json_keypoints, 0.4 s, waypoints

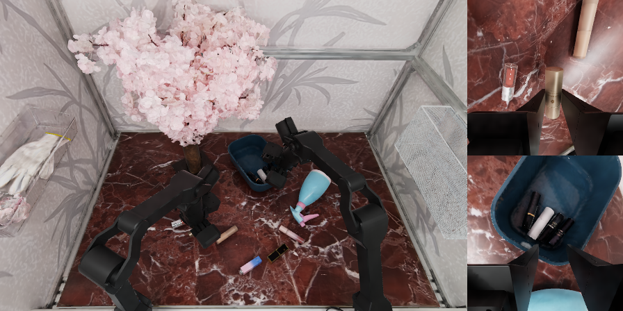R 476 -109 99, 33 18 -93, 86 -46 21, 37. L 255 167 75, -1 1 -100, -77 -64 0, 16. Camera -113 56 874, 64 -1 -77, 0 -100 1
{"right": {"points": [436.9, -130.0, 210.2, 451.6, -95.6, 92.6, 500.6, -122.0, 104.8]}, "left": {"points": [256.3, 165.7, 195.0, 241.3, 156.0, 75.0, 268.8, 178.6, 75.1]}}

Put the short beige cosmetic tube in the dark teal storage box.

{"right": {"points": [431.5, -132.2, 215.9, 445.9, -101.1, 97.4, 497.2, -122.4, 111.9]}, "left": {"points": [262.6, 166.1, 201.6, 250.8, 157.4, 81.6, 271.3, 178.2, 81.6]}}
